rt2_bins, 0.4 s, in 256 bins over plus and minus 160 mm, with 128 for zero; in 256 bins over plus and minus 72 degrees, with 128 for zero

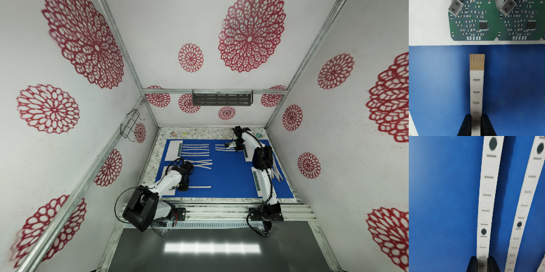R 476 -202 25, 1 0 -100, 100 2 1, 9. L 163 224 24, 0 1 -100, 100 -2 0, 8. Camera -94 83 881, 65 0 -76, 0 -100 0

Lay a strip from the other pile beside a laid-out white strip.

0 128 128 128 128 128 128 192 128 128 128 128 128 128 191
